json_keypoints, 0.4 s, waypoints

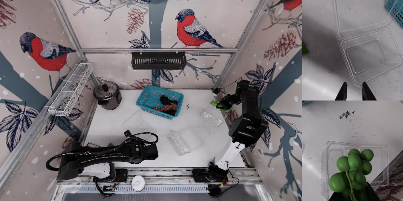R 400 -425 190, 33 24 -91, 70 -71 6, 28. L 151 148 126, 62 16 -77, 47 -86 20, 19. Camera -126 53 880, 64 0 -77, 0 -100 0
{"right": {"points": [360.5, -454.3, 299.7, 383.2, -408.1, 188.7, 416.9, -442.3, 191.7]}, "left": {"points": [77.0, 129.3, 218.6, 160.6, 131.1, 130.3, 142.3, 164.9, 122.4]}}

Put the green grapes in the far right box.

{"right": {"points": [363.9, -459.4, 285.3, 383.9, -406.0, 177.7, 413.8, -435.1, 176.8]}, "left": {"points": [76.9, 129.2, 218.4, 160.7, 131.1, 130.3, 142.2, 165.2, 122.4]}}
